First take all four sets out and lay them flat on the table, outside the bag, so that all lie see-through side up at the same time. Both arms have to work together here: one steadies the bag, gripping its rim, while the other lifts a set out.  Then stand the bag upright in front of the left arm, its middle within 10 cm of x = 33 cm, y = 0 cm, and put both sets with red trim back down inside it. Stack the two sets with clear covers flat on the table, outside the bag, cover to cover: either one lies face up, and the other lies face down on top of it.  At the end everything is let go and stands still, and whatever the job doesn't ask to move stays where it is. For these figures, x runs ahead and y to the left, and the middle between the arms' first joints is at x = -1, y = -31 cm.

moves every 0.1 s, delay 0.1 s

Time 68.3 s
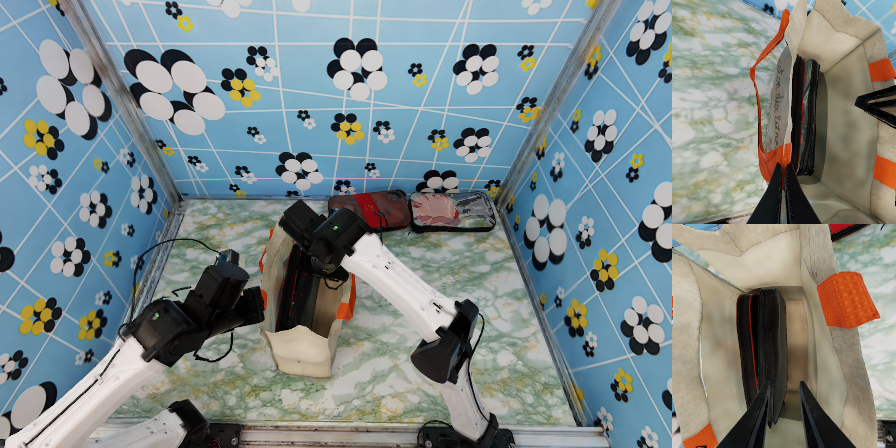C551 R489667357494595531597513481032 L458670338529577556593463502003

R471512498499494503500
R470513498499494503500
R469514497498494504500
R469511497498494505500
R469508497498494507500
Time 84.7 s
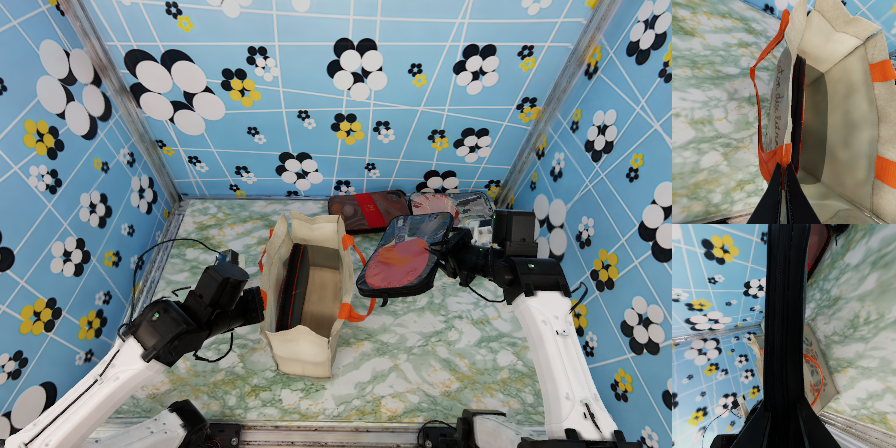C551 R552651359444559558540581456018 L458670338529577556593463502003

R531464510525512505490
R520459508524508503490
R517462510524507502490
R517465512525507501490
R523472514525508501490
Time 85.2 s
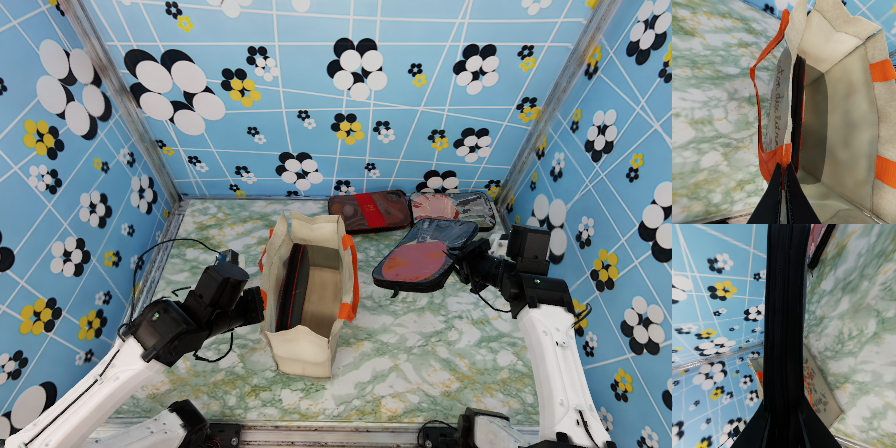C551 R563659361453557568530582452019 L458670338529577556593463502003

R520466513524507500490
R520464516525507498490
R520463519527507498490
R525470520526509498490
R520465517525507497490
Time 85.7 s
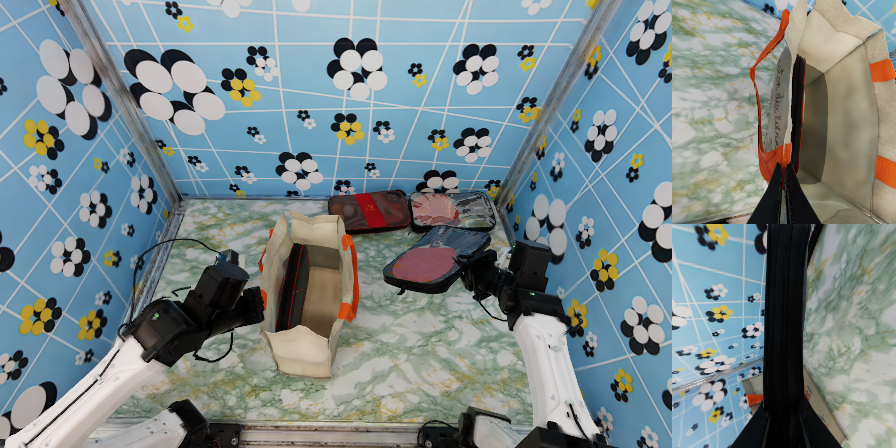C551 R572671363464556574522583448019 L458670338529577556593463502003

R520464520525508497490
R521465525526509496490
R523470526526510496490
R526475527525512496490
R527473529526513495490
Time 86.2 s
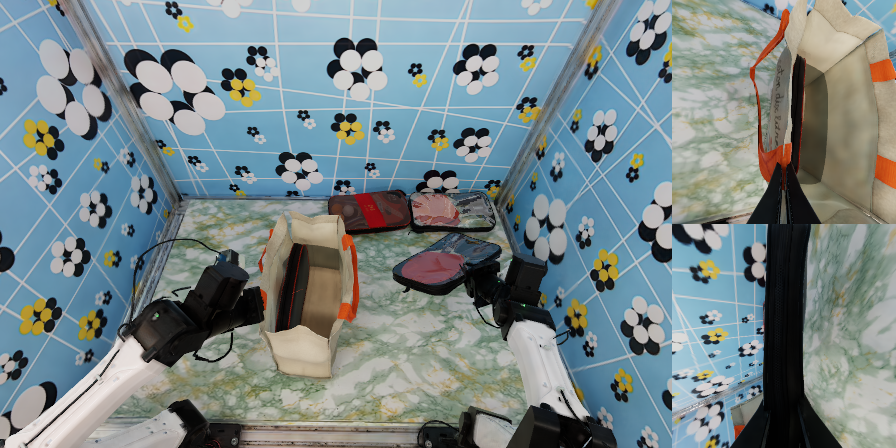C551 R580684365475556579515583446019 L458670338529577556593463502003

R524464529527512495490
R525462532528513494490
R525462534529514494490
R521457532528511494490
R521460533528512494490
